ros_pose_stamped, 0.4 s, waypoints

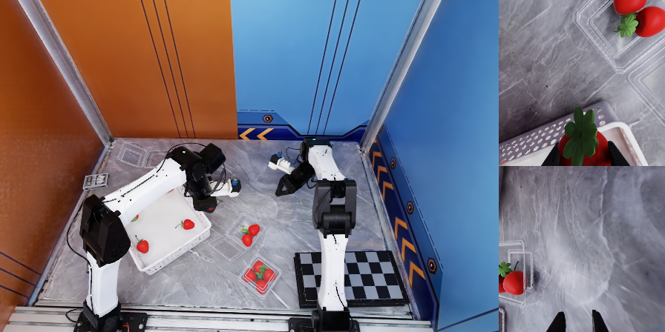R 432 -193 79, -11 58 -81, 72 -51 -47, 22. L 329 44 144, 6 -11 -99, -97 -24 -3, 35. Camera -141 -108 920, 64 3 -77, 3 -100 -1
right_pose: {position: {x: 0.4324, y: -0.1928, z: 0.0791}, orientation: {x: -0.867, y: -0.389, z: -0.070, w: 0.302}}
right_gripper: {position: 0.0222}
left_pose: {position: {x: 0.3294, y: 0.0443, z: 0.1440}, orientation: {x: 0.786, y: -0.615, z: 0.060, w: 0.026}}
left_gripper: {position: 0.0347}

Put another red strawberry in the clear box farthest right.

right_pose: {position: {x: 0.4322, y: -0.1927, z: 0.0792}, orientation: {x: -0.868, y: -0.389, z: -0.070, w: 0.302}}
right_gripper: {position: 0.0217}
left_pose: {position: {x: 0.3054, y: -0.0310, z: 0.1435}, orientation: {x: 0.769, y: -0.637, z: 0.060, w: 0.007}}
left_gripper: {position: 0.0278}
